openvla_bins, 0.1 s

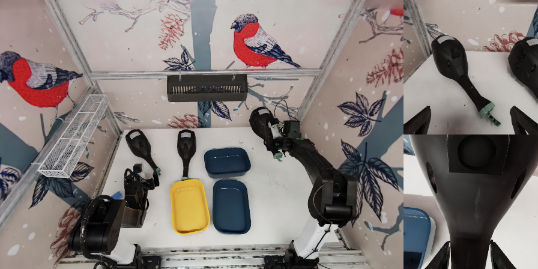R 350 37 940, -14 -2 99, 98 -17 13, 44. L -275 179 886, -10 -58 81, 99 -7 7, 91. Camera 896, 0 -67 -74

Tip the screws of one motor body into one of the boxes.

135 131 131 128 119 119 0 128 128 128 128 128 128 255
